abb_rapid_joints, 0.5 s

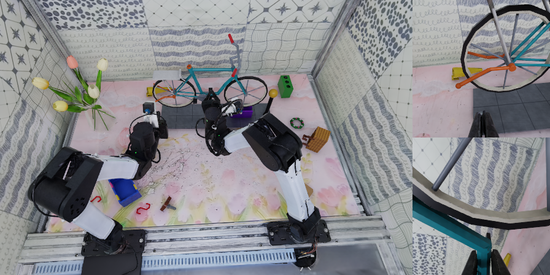R joints 37 127 67 61 41 79, 504 -48 146, 100 -5 -2, -3 -19 -98, 12. L joints -28 93 31 51 -22 -2, 412 161 153, 97 -9 -21, -10 -99 -2, 0. Camera -117 2 858, 51 -2 -86, -5 -100 -1
T_ROB_R: MoveAbsJ [37.1,127.0,66.5,60.9,41.1,79.0], vmax, fine, tool0;
T_ROB_R: g_MoveTo 11.9;
T_ROB_L: MoveAbsJ [-28.4,93.1,31.1,51.3,-22.1,-1.6], vmax, fine, tool0;
T_ROB_L: g_MoveTo 0.0;

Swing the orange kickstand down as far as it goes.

T_ROB_R: g_MoveTo 0.0;
T_ROB_L: MoveAbsJ [-28.3,94.1,31.3,54.2,-24.4,-2.3], vmax, fine, tool0;
